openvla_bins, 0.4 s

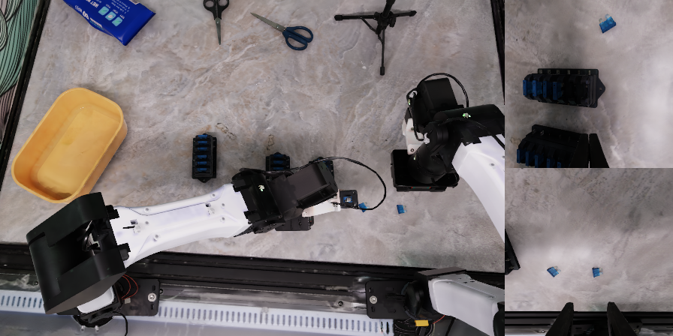R 291 26 763, 6 32 95, 100 1 -6, 30. L 101 62 802, 39 3 92, 6 100 -5, 0. Camera 845, -3 -31 -95

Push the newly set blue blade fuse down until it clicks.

128 128 128 128 128 128 83 142 154 131 163 118 130 0
